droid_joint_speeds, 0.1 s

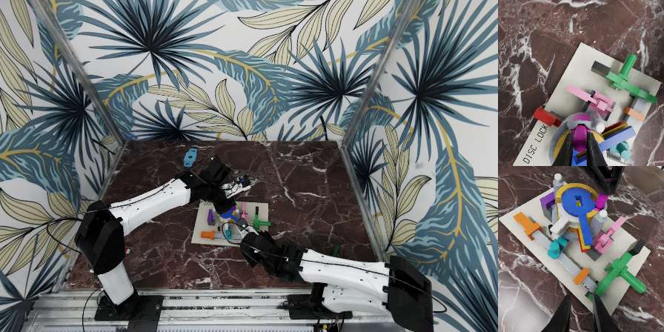R joints 65 62 31 -18 26 12, 188 -79 107, 64 35 -69, 61 -78 17, 22. L joints -43 103 83 -41 10 20, 313 -17 131, 21 -45 -87, -91 -42 -1, 12. Camera -113 -65 890, 62 -1 -79, -1 -100 1

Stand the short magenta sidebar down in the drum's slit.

[0.00, 0.00, 0.00, 0.00, 0.00, 0.00, 0.75, -0.01, 0.00, -0.07, 0.08, 0.00, -0.01, 1.00]
